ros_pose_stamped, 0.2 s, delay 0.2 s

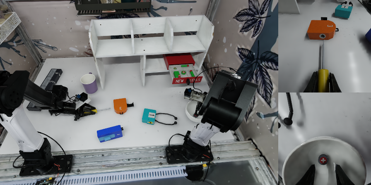R 190 -395 56, 14 21 -97, 86 -51 1, 36. L 257 141 20, 12 -87 -49, -99 -14 1, 19. Camera -227 -69 712, 65 -5 -76, -8 -100 -1
right_pose: {position: {x: 0.1899, y: -0.3953, z: 0.0561}, orientation: {x: -0.863, y: -0.489, z: -0.113, w: 0.061}}
right_gripper: {position: 0.0357}
left_pose: {position: {x: 0.2570, y: 0.1412, z: 0.0204}, orientation: {x: 0.652, y: -0.564, z: 0.379, w: 0.336}}
left_gripper: {position: 0.0186}

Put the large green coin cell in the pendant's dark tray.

right_pose: {position: {x: 0.2082, y: -0.3901, z: 0.1200}, orientation: {x: -0.850, y: -0.511, z: -0.123, w: 0.046}}
right_gripper: {position: 0.0373}
left_pose: {position: {x: 0.2569, y: 0.1412, z: 0.0204}, orientation: {x: 0.651, y: -0.565, z: 0.379, w: 0.336}}
left_gripper: {position: 0.0000}
